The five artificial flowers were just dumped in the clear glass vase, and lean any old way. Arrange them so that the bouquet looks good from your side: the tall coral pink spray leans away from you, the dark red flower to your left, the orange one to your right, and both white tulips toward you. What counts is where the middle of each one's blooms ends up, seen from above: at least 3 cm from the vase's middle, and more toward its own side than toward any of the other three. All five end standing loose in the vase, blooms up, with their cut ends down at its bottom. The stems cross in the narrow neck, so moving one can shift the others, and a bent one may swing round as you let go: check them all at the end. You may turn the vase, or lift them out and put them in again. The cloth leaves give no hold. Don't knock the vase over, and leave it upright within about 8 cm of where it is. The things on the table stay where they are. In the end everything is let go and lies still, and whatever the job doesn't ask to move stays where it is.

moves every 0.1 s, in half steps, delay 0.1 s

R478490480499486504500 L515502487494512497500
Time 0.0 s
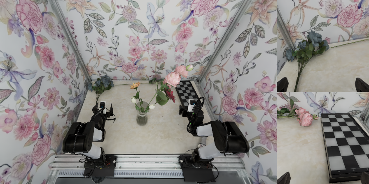C551 R591692374503529596600496498095 L433681370497506600598519502095

R456480462497474506500 L531504472488524492500
R450478457498470509500 L535504467487528491500
R446472453499466507500 L537498463488530489500
R443478450498464509500 L535502462485530489500
R450486454496470507500 L532506465487526491500
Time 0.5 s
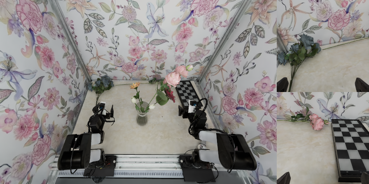C551 R585685369490525596599500511095 L438677366509507599598516490095

R450480451499470507500 L532500462488526489500
R447478448498468509500 L534502460487528488500
R454484455496472507500 L527504465488524489500
R450478454499470507500 L531496463490526491500
R447482451498468509500 L534498460488528489500
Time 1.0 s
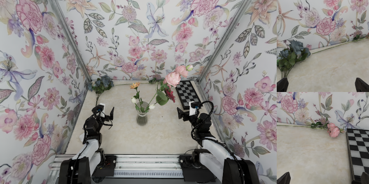C551 R577676361473518595596502527095 L442671359523505597596513476095

R456482457499472507500 L530496465490524491500
R450474454500468508500 L531486463494526489500
R444474451500466508500 L532484462494530489500
R452480458499472507500 L526486469493524490500
R449466455503470508500 L531474466495528490500
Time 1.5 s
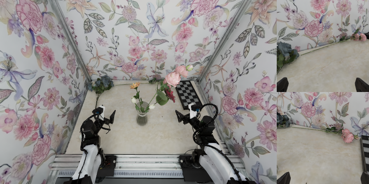C551 R568668352455511589589503545095 L447667351538505592592507462095

R447458451505468510500 L537462460498530490500
R457464461502472510500 L527466468500524492500
R453454457505470510500 L530464462500526492500
R448450453507468510500 L532464459498530490500
R456454459506472508500 L525466466500524492500
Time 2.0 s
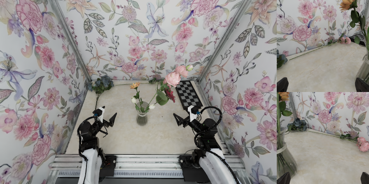C551 R561662345442505582582503558095 L451662345550502587587505450095

R454450455509470508500 L530460462501526493500
R451448452507470510500 L532460456500530492500
R457456458509474508500 L525464464501524493500
R456450454510472509500 L527460459501526493500
R455448451510470509500 L531460455501528493500
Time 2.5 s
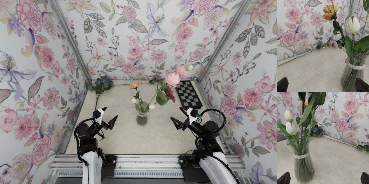C551 R552655337428498569569502572095 L456657338562498578578501438095

R447442443513466509500 L532454451504528493500
R451440444513468509500 L531456452505528494500
R460448452513474509500 L525462458503524494500
R479460470510484507500 L522464461504522496500
R491468483509492505500 L522464461506520497500
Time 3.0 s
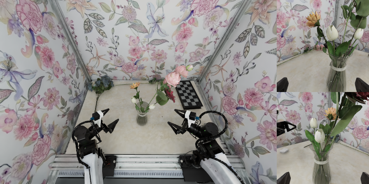C551 R543649328416492554554501584095 L460652331573494568568498427095

R498472490506498505500 L521466465506518500500
R498472493506498505500 L517472470504514498500
R498474493504498504500 L515476475504512498500
R498474493504498504500 L512476478504510498500
R498478493 L512480478504510498500
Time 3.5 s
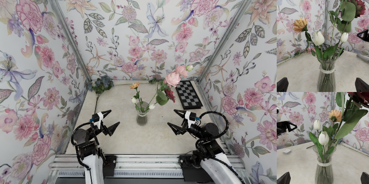C551 R542648328416491553553500585095 L463649326579492561561499421095

R500488494 L512484478501510499500
R500496497 L509488481501510499500
L507492487501506499500
L502496491
hold
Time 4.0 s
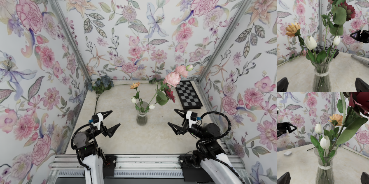C551 R542646327416489552553500585095 L465646323582490556557500418095

hold
L499504501
L499504501
L499504501
L499504501
hold
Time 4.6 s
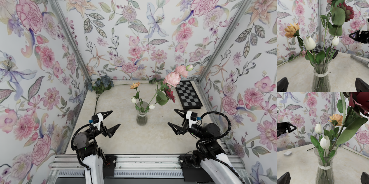C551 R542646327416489552553500585095 L465646323582490556556500417095

hold
hold
hold
hold
hold
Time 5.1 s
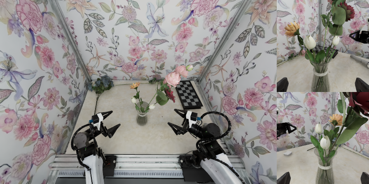C551 R542646327416489552553500585095 L465646323582491556556499417095

hold
R499510510500516500500
R497518519500532500500
R489524515499538501500
R492538520497542500500
R495548526494546500500
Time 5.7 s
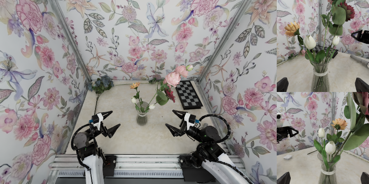C551 R538644324417485554555500584095 L465646323582491556556499417095

R497544530496548502500
R494532527497548506500
R493526529498548509500
R490528526498548509500
R490526523498548511500
